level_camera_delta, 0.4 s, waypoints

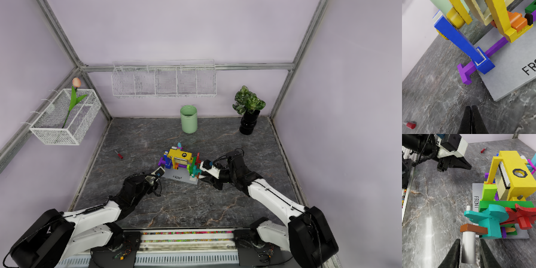R 14 734 346, -84 50 20, 23 -1 97, 26. L -237 801 395, 22 48 85, 64 59 -50, 0. Camera 878, 0 77 63, 100 0 0

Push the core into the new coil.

R500500501500501501499 L450450540516462472500
